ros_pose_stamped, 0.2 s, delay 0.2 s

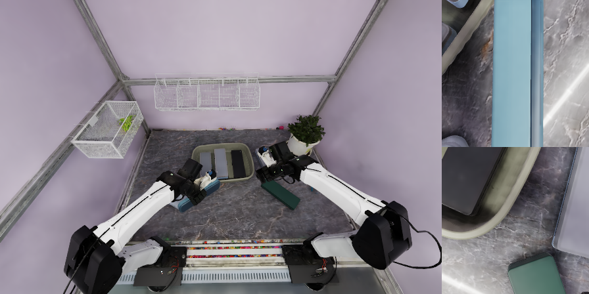R 324 -164 138, 41 19 -89, 44 -90 2, 89. L 223 142 120, 19 -31 -93, -79 -61 4, 18. Camera -53 57 795, 63 0 -77, -1 -100 -1
right_pose: {position: {x: 0.3237, y: -0.1639, z: 0.1378}, orientation: {x: -0.947, y: -0.224, z: -0.227, w: 0.045}}
right_gripper: {position: 0.0888}
left_pose: {position: {x: 0.2232, y: 0.1424, z: 0.1199}, orientation: {x: 0.884, y: -0.429, z: 0.156, w: 0.099}}
left_gripper: {position: 0.0183}

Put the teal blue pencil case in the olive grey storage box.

right_pose: {position: {x: 0.2841, y: -0.2134, z: 0.1458}, orientation: {x: -0.926, y: -0.305, z: -0.211, w: 0.070}}
right_gripper: {position: 0.0889}
left_pose: {position: {x: 0.2814, y: 0.1431, z: 0.1305}, orientation: {x: 0.923, y: -0.325, z: 0.193, w: 0.070}}
left_gripper: {position: 0.0000}
